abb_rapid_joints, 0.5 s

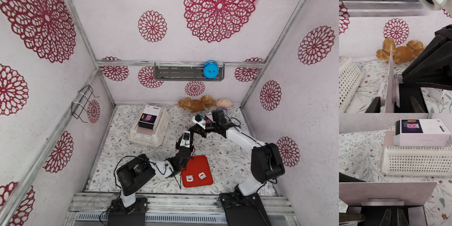R joints 13 95 65 -16 -53 -37, 364 -77 196, 22 87 -44, 97 -26 -2, 7. L joints -61 104 47 51 -46 -4, 324 -38 192, 96 -26 -7, -27 -96 -2, 34. Camera -119 87 937, 65 -3 -76, -5 -100 0
T_ROB_R: MoveAbsJ [12.9,95.5,64.9,-15.8,-53.3,-36.8], vmax, fine, tool0;
T_ROB_R: g_MoveTo 6.6;
T_ROB_L: MoveAbsJ [-61.1,104.2,46.5,51.3,-46.1,-3.9], vmax, fine, tool0;
T_ROB_L: g_MoveTo 33.8;

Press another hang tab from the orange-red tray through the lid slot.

T_ROB_R: MoveAbsJ [12.9,95.5,64.9,-15.8,-53.3,-36.9], vmax, fine, tool0;
T_ROB_R: g_MoveTo 5.6;
T_ROB_L: MoveAbsJ [-61.2,104.5,46.8,51.3,-46.7,-4.1], vmax, fine, tool0;
T_ROB_L: g_MoveTo 9.8;
